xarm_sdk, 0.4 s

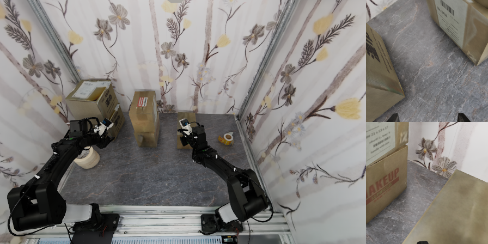R 421 -106 212, 83 46 -32, 52 -84 13, 0. L 384 310 193, 68 -28 -68, -54 -81 -21, 49. Camera -111 -86 883, 67 -2 -75, 0 -100 3
right.set_servo_cartesian([420.8, -105.6, 212.5, 158.3, -69.9, 52.1])
right.set_gripper_position(0)
left.set_servo_cartesian([384.3, 310.5, 193.2, -162.8, -44.9, -45.9])
left.set_gripper_position(438)

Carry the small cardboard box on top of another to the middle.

right.set_servo_cartesian([441.5, -77.0, 238.3, 158.5, -75.9, 56.1])
left.set_servo_cartesian([405.7, 279.8, 220.1, -153.3, -53.8, -54.1])
left.set_gripper_position(449)
